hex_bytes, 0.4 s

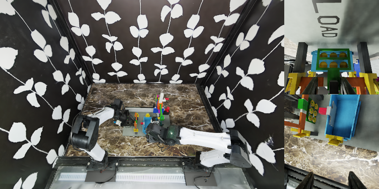R 65 753 266, -33 88 33, 94 30 15, 51. L -59 797 384, 72 69 -1, 1 1 100, 34. Camera 883, 1 77 63, 100 -1 0

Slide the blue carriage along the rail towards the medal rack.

8008008008008008007167FB7F37468008008009EA
